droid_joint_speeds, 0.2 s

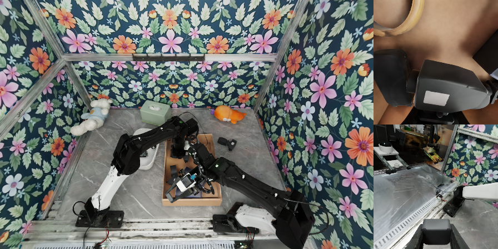R joints 47 63 43 -29 -76 -62, 38 -27 241, -60 78 -19, 74 63 23, 32. L joints -48 137 125 -79 1 43, 308 -39 67, -2 0 -100, -100 1 2, 35. Camera -157 -83 882, 64 1 -77, 3 -100 1

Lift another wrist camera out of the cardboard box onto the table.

[0.00, 0.00, 0.00, 0.00, 0.00, 0.00, 1.00, -0.01, 0.00, 0.00, 0.00, 0.00, -0.01, 1.00]
